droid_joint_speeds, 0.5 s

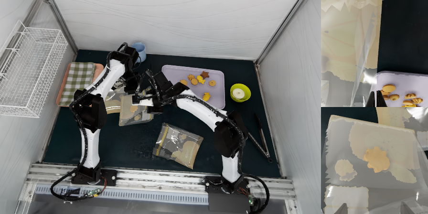R joints 45 115 98 -42 -18 -52, 314 88 142, 11 57 -82, 96 14 23, 56. L joints -18 123 114 -76 14 -110, 404 141 126, 1 -26 -97, 100 6 -1, 2. Camera -117 14 961, 47 1 -88, 6 -100 2

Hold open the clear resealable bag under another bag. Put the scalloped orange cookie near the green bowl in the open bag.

[0.00, 0.00, 0.00, 0.00, 0.00, 0.00, 0.39, 0.00, 0.00, 0.00, 0.00, 0.00, 0.00, 1.00]
